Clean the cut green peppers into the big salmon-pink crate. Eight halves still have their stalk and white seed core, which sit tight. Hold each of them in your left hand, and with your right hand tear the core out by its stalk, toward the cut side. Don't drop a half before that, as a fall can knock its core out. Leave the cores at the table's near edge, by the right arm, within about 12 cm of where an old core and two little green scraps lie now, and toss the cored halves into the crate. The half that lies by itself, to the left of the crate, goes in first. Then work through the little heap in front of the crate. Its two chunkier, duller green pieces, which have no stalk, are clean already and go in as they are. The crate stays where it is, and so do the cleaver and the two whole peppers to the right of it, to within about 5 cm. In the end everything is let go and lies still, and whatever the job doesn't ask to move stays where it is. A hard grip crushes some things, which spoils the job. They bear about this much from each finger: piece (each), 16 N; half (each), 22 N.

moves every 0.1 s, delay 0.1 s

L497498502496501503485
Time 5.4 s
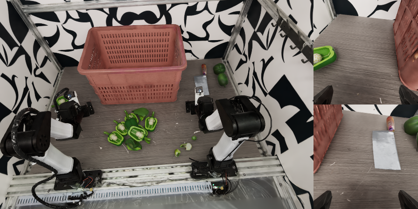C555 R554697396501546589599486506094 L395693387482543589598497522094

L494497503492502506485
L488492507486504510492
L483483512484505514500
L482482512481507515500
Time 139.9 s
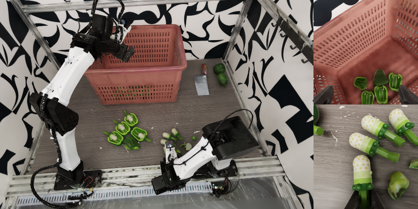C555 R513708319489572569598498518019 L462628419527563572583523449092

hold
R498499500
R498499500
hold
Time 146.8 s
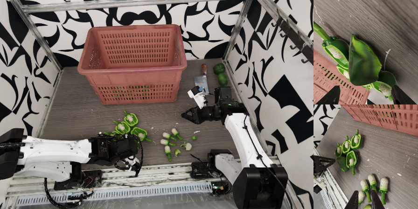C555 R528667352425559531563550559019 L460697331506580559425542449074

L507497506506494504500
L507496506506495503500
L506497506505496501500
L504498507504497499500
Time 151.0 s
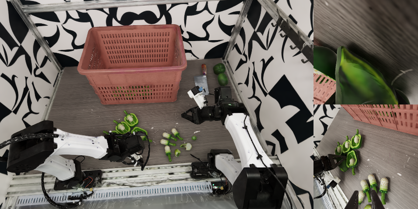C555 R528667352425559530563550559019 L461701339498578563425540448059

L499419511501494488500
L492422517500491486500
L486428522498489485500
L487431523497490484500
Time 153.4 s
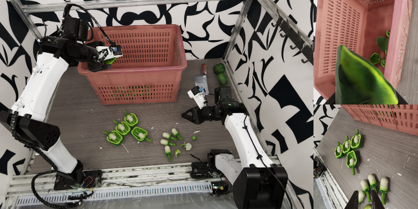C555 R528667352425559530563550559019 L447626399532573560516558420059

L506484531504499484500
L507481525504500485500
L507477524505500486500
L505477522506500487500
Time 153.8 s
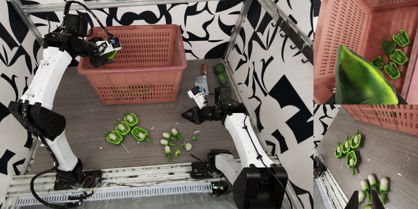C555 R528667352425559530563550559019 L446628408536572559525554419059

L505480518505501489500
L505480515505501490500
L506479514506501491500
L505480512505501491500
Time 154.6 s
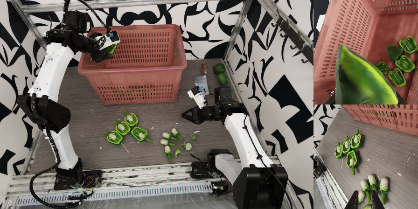C555 R528667352425559530563550559019 L445629416540569560532551420059

L505480504505502493534
L505480502505502494520
L504482502505502494500
L504482502505502495500
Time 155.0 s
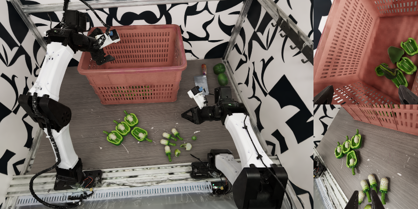C555 R528667352425559530563550559019 L446628417541568560532551420092

L503484502505502495500
L502487502504501497500
L502493501
L501495499
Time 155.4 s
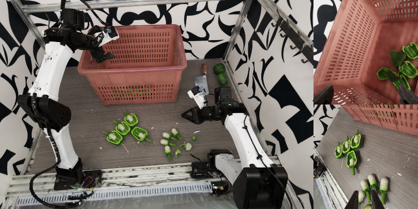C555 R528667352425559530563550559019 L446625418545564562533552422092

L500497499
L500498499
hold
hold
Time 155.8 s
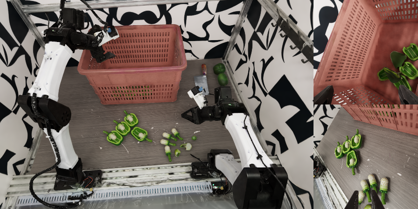C555 R528667352425559530563550559019 L446624418545564562534553422092

hold
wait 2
L502498485500501502491
L504496471499502503491
L505495458499503505495
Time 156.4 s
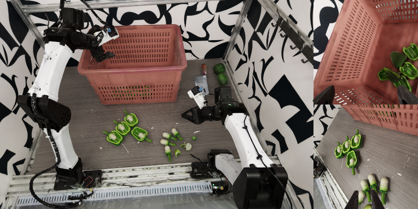C555 R528667352425559530563550559019 L446625417545565562533552421084

L507490450500504506500
L508491447500504507500
L504498461499503507500
L502504463498503508500
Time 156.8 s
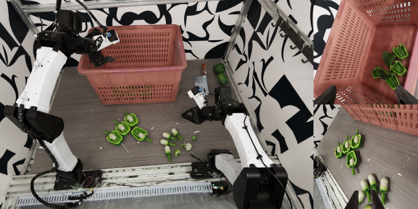C555 R528667352425559530563550559019 L450618402546564561529555421084

L502508463497503509500
L503511455496503510500
L502507462497503508500
L500503461498503508500
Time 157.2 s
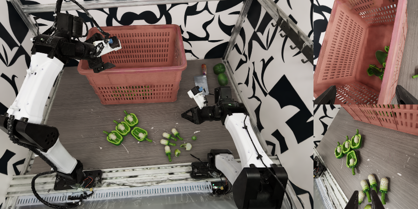C555 R528667352425559530563550559019 L453617391545567559523555420084

L500504460497502508500
L502508455496503510500
L501510463496502509500
L499511463496502509500
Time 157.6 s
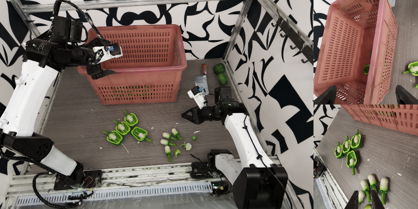C555 R528667352425559530563550559019 L456614379545568558517557419084

L499514461495502509500
L502516455495503510500
L500514464495501508500
L499520466495501509500
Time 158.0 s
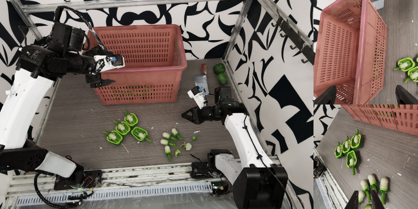C555 R528667352425559530563550559019 L459614366545571554509557418084

L499527467494502510500
L503535464493504512500
L503541467489507511500
L502545473486509511500
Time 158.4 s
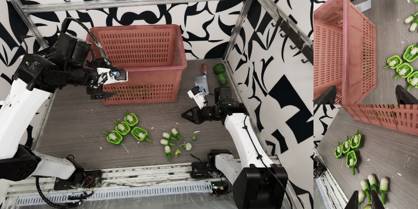C555 R528667352425559530563550559019 L462618357544575549501554416084

L500539483487507509500
L503544486486510509500
L505549488485513508500
L506554489484514508500
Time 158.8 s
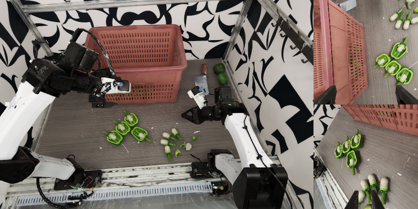C555 R528667352425559530563550559019 L463629352543582537491544411084

L507556493484515507500
L507556497485515506500
L507556498485515505500
L506544497489512504500
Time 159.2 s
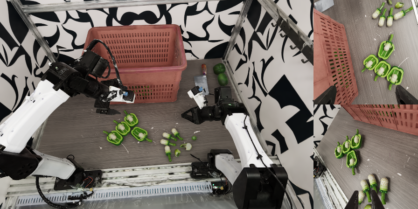C555 R528667352425559530563550559019 L465644351542589519479530407084

L506544497489513503500
L506545496488513502500
L506554496485514503500
L504547495487512504500
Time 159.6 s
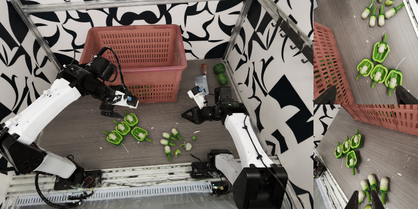C555 R528667352425559530563550559019 L467655352542591507469521407084

L504546493487513503500
L503545492487513502500
L503552492484514502500
L501546491486512503500
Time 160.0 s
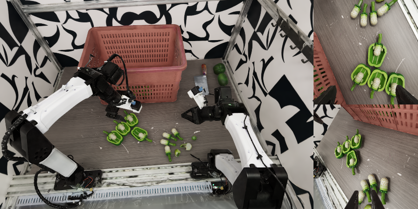C555 R528667352425559530563550559019 L469664353541591497461514409084

L501546489485512502500
L502546486485513501500
L502550485483514501500
L499545485484512502500
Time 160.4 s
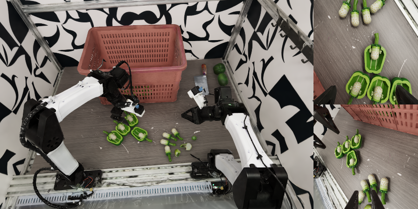C555 R528667352425559530563550559019 L471676354539591484452506413084

L499538482487508502500
L499530479490505501500
L500528478491504501500
L500528479492503502500
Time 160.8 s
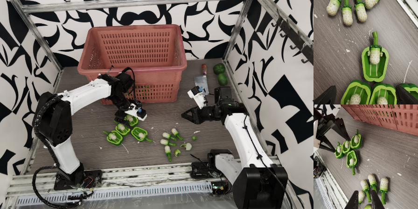C555 R528667352425559530563550559019 L473686354538590478447502415084

L501526479492503502500
L500524478491503503500
L499522479490502503500
L497522479490501504500
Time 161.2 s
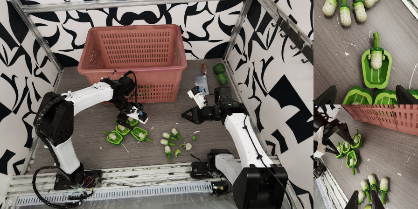C555 R528667352425559530563550559019 L475690353539589478445504416084

L496522477490501504500
L496522477490501504500
L495520478490501504500
L494518479490501504500
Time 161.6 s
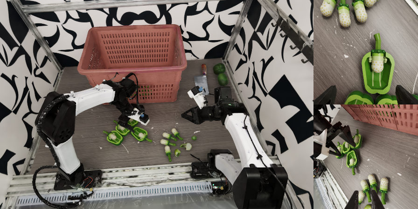C555 R528667352425559530563550559019 L476693353539589478445504417084

L493516479489501504500
L493514479489501504500
L492514478489501505500
L492513479490501505500
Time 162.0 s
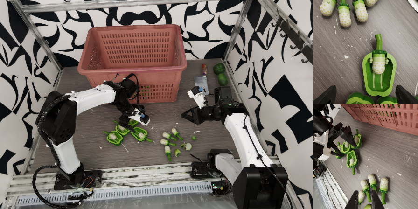C555 R528667352425559530563550559019 L476694353540589478445503417084

L492511480491501504500
L494507485493501503500
L497502492496501502500
L499500497
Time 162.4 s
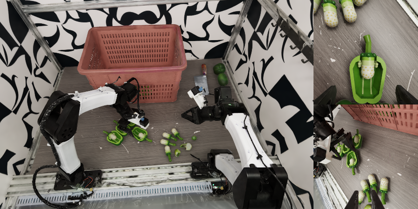C555 R528667352425559530563550559019 L475697348536588470445495417084

hold
L501498501
L501499502
L501499502
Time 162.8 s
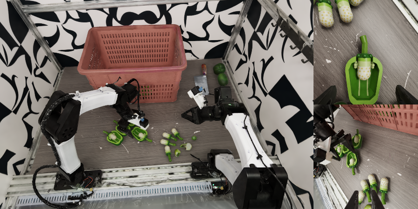C555 R528667352425559530563550559019 L474697347536588469444493417084

L501499503
L501499503
L501499502
L501499502
L501499502
L501499502
L501499502
L501499502
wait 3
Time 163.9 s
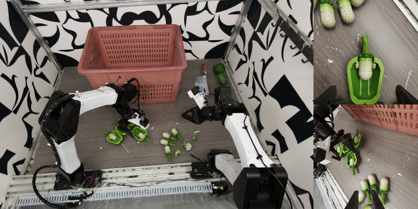C555 R528667352425559530563550559019 L475696347536588470444494417084

hold
L501503499
L502506498501501499500
L502507498
L502510497501501498500
L501512494
L500513493500501499500
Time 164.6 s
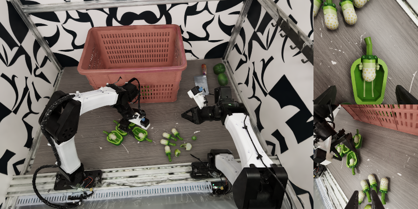C555 R528667352425559530563550559019 L476698348537588472443497418084

L501512493
L502512493500501498500
L501511493
L501512493500501498500
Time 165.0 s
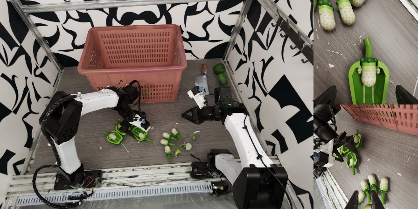C555 R528667352425559530563550559019 L477700347538588472442499419084

L502512493
L502511493
L502511493
L502512493
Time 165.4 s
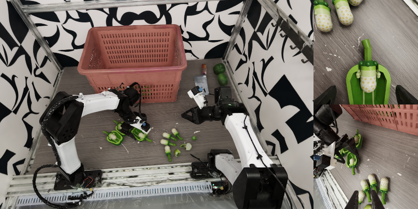C555 R528667352425559530563550559019 L478702346539588473441502419084

L502512493
L502513492
L502513492
L501512492497498500500
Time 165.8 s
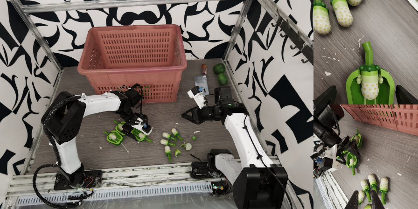C555 R528667352425559530563550559019 L479704346539588473440502420084

L501512492497498500500
L501512493497498500500
L501512492497498501500
L500510493497498501500
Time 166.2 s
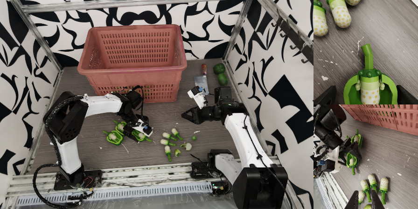C555 R528667352425559530563550559019 L480706345539588473439503420084

L499508493497498501500
L497506494497497501495
L497506494497497501495
L496506494497497501493
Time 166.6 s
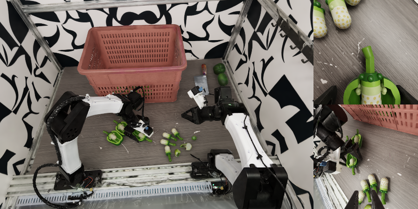C555 R528667352425559530563550559019 L481707345539588473440503420080

L497505494497498501493
L497504495498498501493
L499501498499499500493
L500501498499499500493
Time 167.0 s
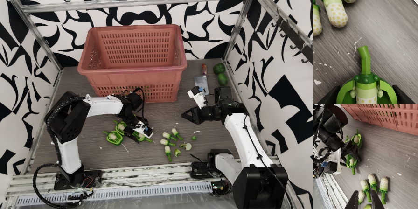C555 R528667352425559530563550559019 L480708344539588472441500419070

L500500499500500500493
L500500500500500500493
L500500500500500500495
L500500500500500500495
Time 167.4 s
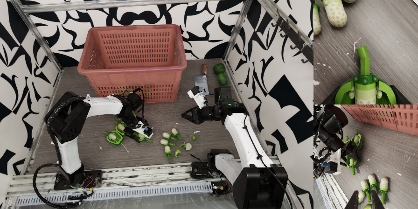C555 R528667352425559530563550559019 L480708343539588472441500419065

L500500500500500500495
L500500500500500500507
hold
hold
hold
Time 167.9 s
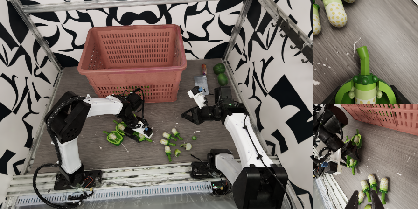C555 R528667352425559530563550559019 L480708343539588472441500419065

L499489501
L498478501
L495464504501499499500
L495450508502498497500
L498448511505498495500
R488498500498499501533 L496449515509494491500
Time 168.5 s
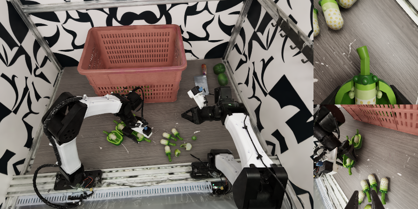C555 R528667352425559530563550559019 L478703342538588470442497419065

R477496501495498503533 L493455516510490487500
R465494503492498504518 L490459516511488485500
R461493508490500504500 L491463517511487484500
R465491511492502503500 L496468517511489485500
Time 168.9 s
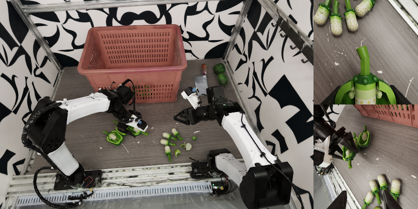C555 R518667349421559518557559557051 L474691345549586483451510413065

R464486515493503504500 L498468520512490485500
R462481518494504504500 L497467522512489484500
R463480517495503505500 L497467522512490484500
R461480517496503505500 L496466523513489483500
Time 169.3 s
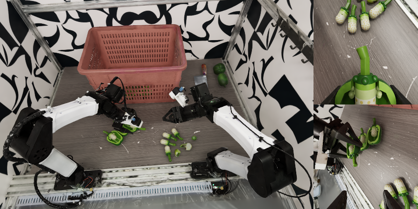C555 R507668349420560508555567550051 L472687348557582493461520410065

R461480516496503505500 L498466522513490483500
R462480516496502505500 L498468521513491484500
R473481515499503504500 L500471519511493487500
R477482515500503504500 L501473518511494488500
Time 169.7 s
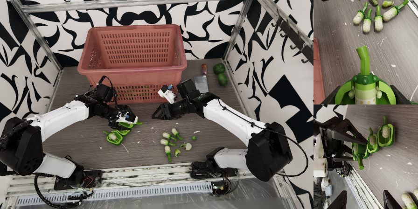C555 R495666349419559500553573542051 L469681352567574506474531409065

R479483513501503504500 L501474518511495489500
R478484512501501504500 L499475517511495489500
R480485512502501504500 L500474517511495490500
R483484512503501504500 L500474516510496491500
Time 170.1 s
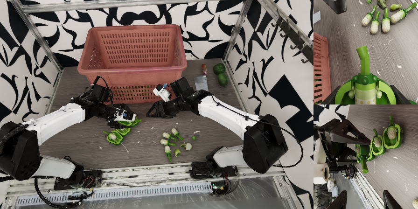C555 R490665350419558498553576538051 L468680353570571511479535409065

R484484511504501504500 L501475515510496491500
R485484510504501504500 L500476515510497492500
R485485510504501504500 L500477514510497492500
R485485510504501503500 L500476514510497492500
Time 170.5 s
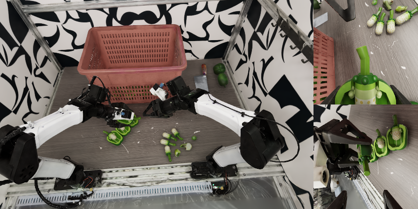C555 R487664350418557495552578535051 L468678355572568515483538409065

R487485510504501503500 L500477513509497493500
R490485510505501503500 L501478512509498494500
R493486510506501503500 L502479511509498494500
R494487510506501503500 L502480511508499495500
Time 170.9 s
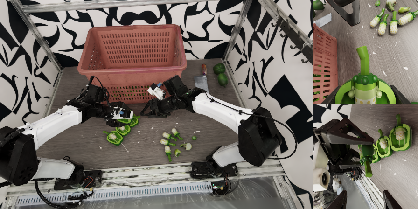C555 R485664350418557494552578534051 L467677355573566517485539409065

R494488510506501503500 L502480511508499495500
R494487509506501503500 L502480511508499495500
R495489508506501503500 L502481510508499495500
R497493506504501502500 L502485508506499496500
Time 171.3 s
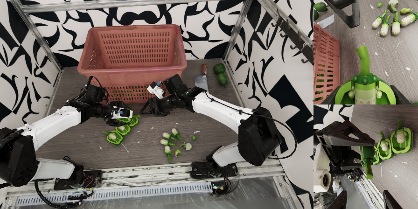C555 R484662351417556496551578536051 L467675356574564519487542410065

R499497503 L501490505504500498500
R500498501 L501496503
L500498502
L500498502
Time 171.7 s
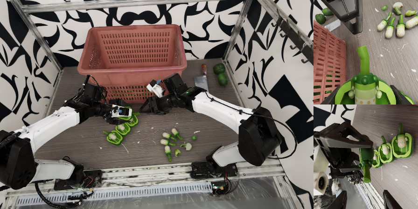C555 R483661353416555498550578537051 L468673358576562522488546412065

L500498502
L500499502
hold
hold
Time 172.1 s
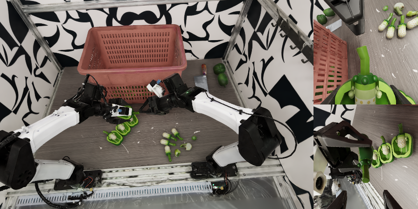C555 R483661353416555498550578537051 L468672358576561523489547412065

L500502500
L500502500
hold
L500502499
L500502499
L500502499
L500502499
L500502499
L500502499
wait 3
R492505501499497499500
R484509502498494499500
R480513502498495499500
R482517500498496499500
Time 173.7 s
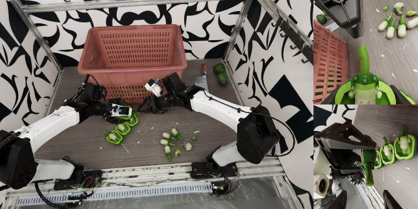C555 R481661353417555496550578538051 L468672358576561523488547412065

R489512499
R490509501
R490511502
R489513502
